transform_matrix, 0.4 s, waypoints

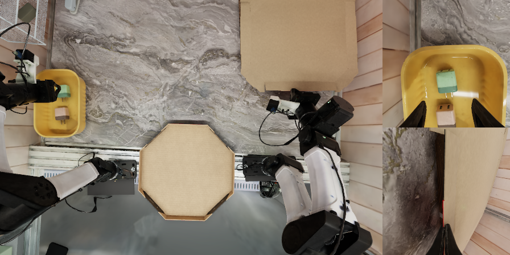R 270 -380 64, 76 -2 -65, 65 -1 76, 3. L 296 466 105, 33 7 -94, -2 -100 -9, 57. Camera 139 -13 739, 2 0 -100, -3 -100 0
right matrix: 0.020 0.650 0.760 0.270 1.000 -0.007 -0.021 -0.380 -0.008 0.760 -0.650 0.064; gripper: 0.003
left matrix: 0.942 -0.025 0.333 0.296 -0.052 -0.996 0.073 0.466 0.330 -0.086 -0.940 0.105; gripper: 0.057

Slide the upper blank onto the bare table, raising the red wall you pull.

right matrix: 0.011 0.657 0.754 0.266 1.000 -0.008 -0.008 -0.379 0.001 0.754 -0.657 0.053; gripper: 0.026
left matrix: 0.942 -0.025 0.334 0.296 -0.052 -0.996 0.073 0.466 0.331 -0.087 -0.940 0.105; gripper: 0.058
